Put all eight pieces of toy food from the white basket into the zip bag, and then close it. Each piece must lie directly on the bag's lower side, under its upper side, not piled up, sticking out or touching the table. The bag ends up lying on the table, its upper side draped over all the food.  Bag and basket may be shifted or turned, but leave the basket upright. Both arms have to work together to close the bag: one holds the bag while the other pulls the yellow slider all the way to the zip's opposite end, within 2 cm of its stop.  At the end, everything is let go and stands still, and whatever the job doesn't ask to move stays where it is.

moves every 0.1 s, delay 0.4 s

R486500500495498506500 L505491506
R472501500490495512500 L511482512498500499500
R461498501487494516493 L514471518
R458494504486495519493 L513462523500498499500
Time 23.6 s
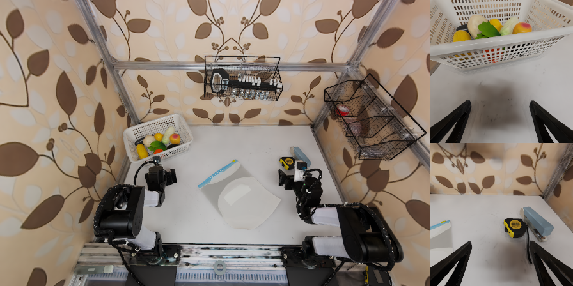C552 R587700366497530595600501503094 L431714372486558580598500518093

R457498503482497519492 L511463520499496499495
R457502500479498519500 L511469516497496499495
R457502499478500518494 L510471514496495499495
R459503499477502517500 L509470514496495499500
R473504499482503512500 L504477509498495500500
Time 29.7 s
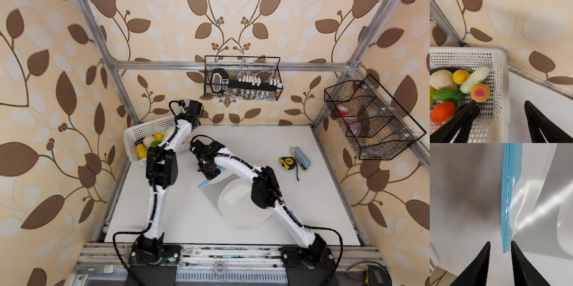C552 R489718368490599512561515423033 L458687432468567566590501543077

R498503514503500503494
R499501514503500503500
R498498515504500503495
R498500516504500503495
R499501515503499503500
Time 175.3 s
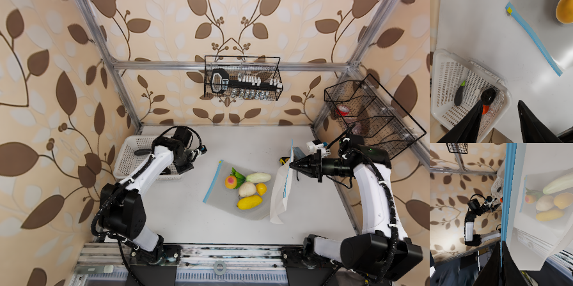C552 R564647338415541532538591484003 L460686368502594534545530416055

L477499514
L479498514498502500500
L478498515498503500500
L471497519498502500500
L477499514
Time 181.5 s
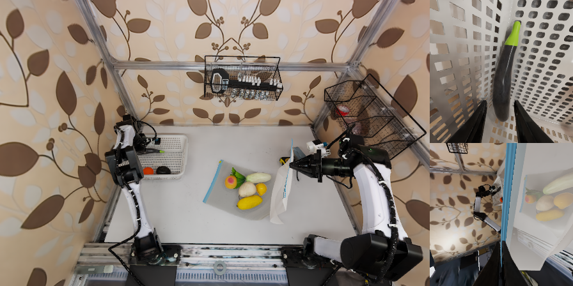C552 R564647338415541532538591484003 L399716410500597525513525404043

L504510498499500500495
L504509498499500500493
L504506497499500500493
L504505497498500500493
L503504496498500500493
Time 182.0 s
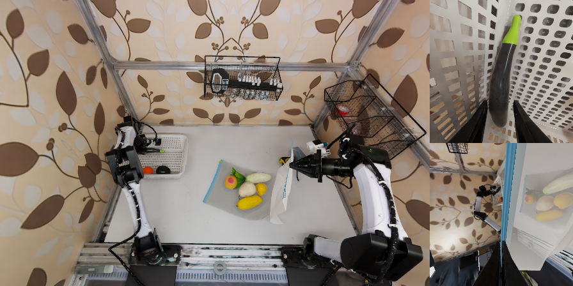C552 R564647338415541532538591484003 L399719411500597525513525404038

L502503496498500500493
L502503496498500500493
L502502496498500500493
L502502496498500500495
L502502496498500500495
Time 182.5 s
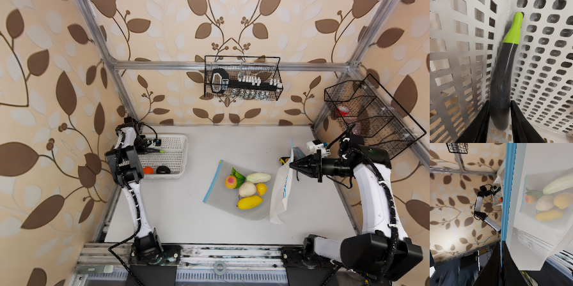C552 R564647338415541532538591484003 L399720411499597526512526404030

L502502496498500500506
L502502496
L502501496
L502501497
L501501497
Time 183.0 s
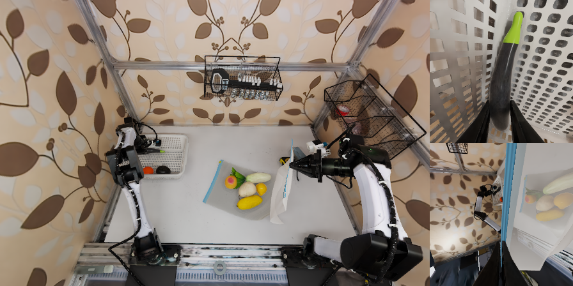C552 R564647338415541532538591484003 L399720411499597526512526404030

L501501497
L501501497
L501501497
L502484493
L502468489
L506446484500496499500
L507426481502493500500
L515412483506491502500
L510425493509493503500
L517428493509493503500
L522448492507494502500
L528458489505495501500
L532460490506496502500
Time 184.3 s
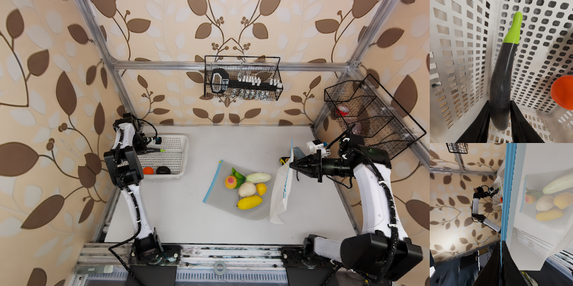C552 R564647338415541532538591484003 L404703403499598522517522404030

L522463497508496502500
L522467499509497502500
L526472500509499502500
L531475500508500502500
L524474506510500502500
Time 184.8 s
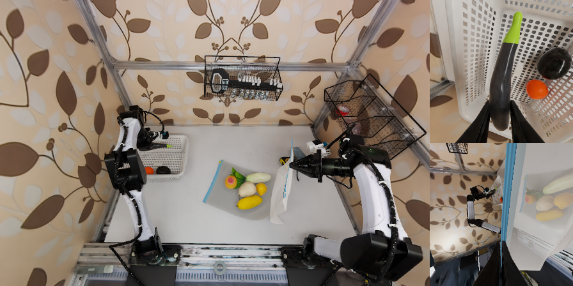C552 R564647338415541532538591484003 L418692398499598522519522404030

L526474508511500501500
L527476507511501501500
L531477506511501501500
L525476508512501501500
L528476509512501500500
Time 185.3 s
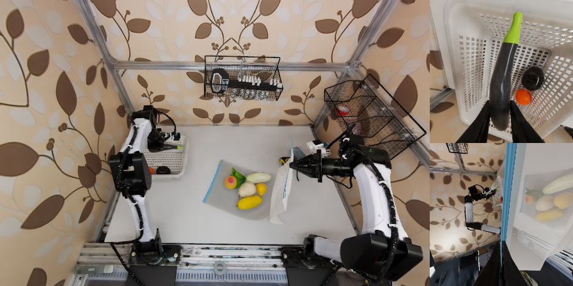C552 R564647338415541532538591484003 L432691393500598521516520403030

L529476509512501500500
L534477508512501500500
L527477509512501500500
L529477509512501499500
L530476510512501498500
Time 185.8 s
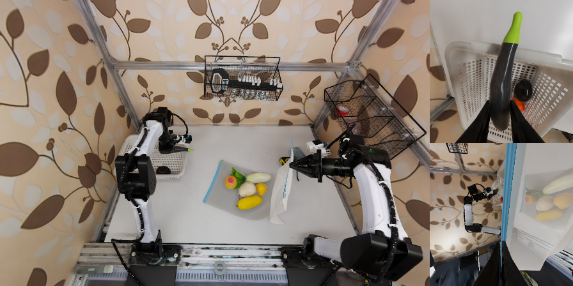C552 R564647338415541532538591484003 L445690390501598521511521403030

L534476509512502498500
L528476510512501498500
L531477509512502498500
L532477509511501497500
L537476509511501497500
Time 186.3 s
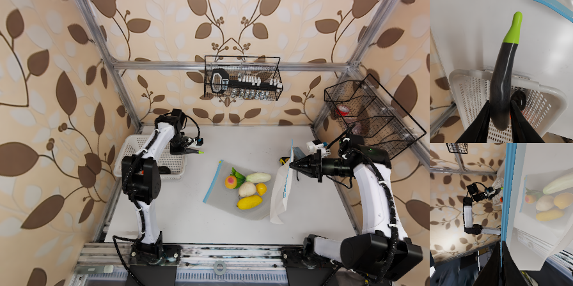C552 R564647338415541532538591484003 L460691388502597522506522403030

L530476511511501497500
L533476512511501496500
L534476513511501496500
L540477514511501496500
L533481514510500496500
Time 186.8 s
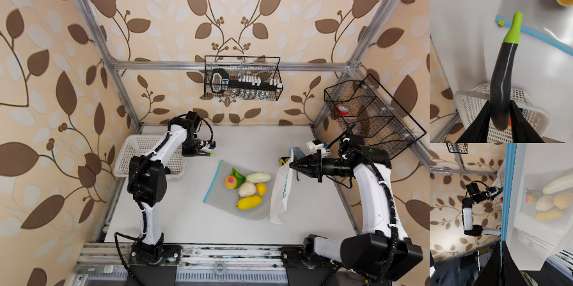C552 R564647338415541532538591484003 L475691384504597523499523403030

L535486512508500496500
L535488511508500497500
L540487513508500496500
L533486513508500496500
L536486511507500496500
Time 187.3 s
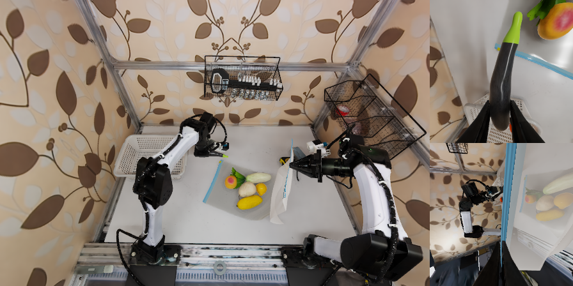C552 R564647338415541532538591484003 L489688381508596526494527404030

L537487510507500496500
L542487511507500496500
L534489510506499496500
L534495509505498497500
L533500509504497498500
